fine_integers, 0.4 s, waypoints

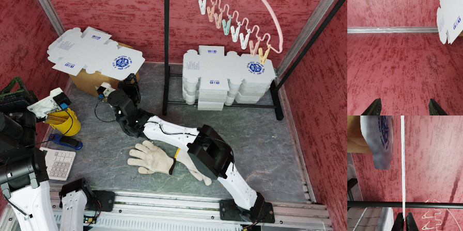R 414 159 263, 100 3 -2, 2 3 100, 1. L 229 403 411, 93 37 1, 0 1 -100, 54. Camera -88 -23 853, 50 2 -86, 6 -100 1
41439,15861,26337,11885,12582,12045,143,22872,40280,41132,-13540,9254,-9192,5405

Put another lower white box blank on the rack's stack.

38405,9826,29623,11378,12916,13725,0,22873,40345,41217,-13531,9268,-9236,5407
